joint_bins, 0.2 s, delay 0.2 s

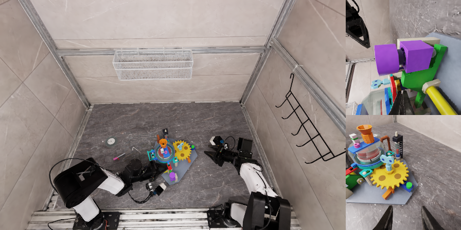R joints -15 69 30 -12 -57 -46, 286 -233 137, 54 73 -42, 80 -59 1, 39. L joints -45 99 18 61 22 98, 222 -11 70, 35 -88 -31, -12 29 -95, 0. Camera -104 -50 896, 64 0 -77, -2 -100 -1

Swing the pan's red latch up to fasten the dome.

128 128 128 128 128 128 112 128 128 128 129 128 128 0
